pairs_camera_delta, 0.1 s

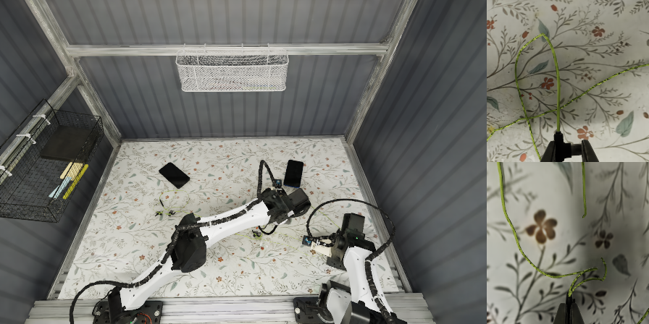R 309 315 846, 7 39 92, 32 -88 34, 4. L 111 187 898, 5 17 98, 100 7 -6, 19. Camera 882, -1 -64 -77

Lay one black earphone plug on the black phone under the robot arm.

R: position x=+0 y=+0 z=+0 grip=-4 | L: position x=+1 y=+0 z=-1 rotation rx=-0.1 ry=+0.3 rz=+0.1 grip=-3
